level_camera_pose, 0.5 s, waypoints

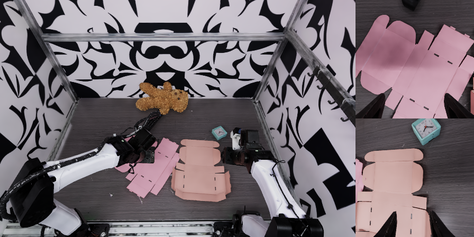R 225 747 397, -20 85 49, 97 23 -1, 45. L -149 756 407, 1 88 48, 100 0 -2, 82. Camera 878, 1 78 63, 100 -1 0
R556687349480585549597523499045 L463689352501588548600500498082

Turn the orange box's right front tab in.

R554685344471587539595532500045 L468689346498593536600502501080
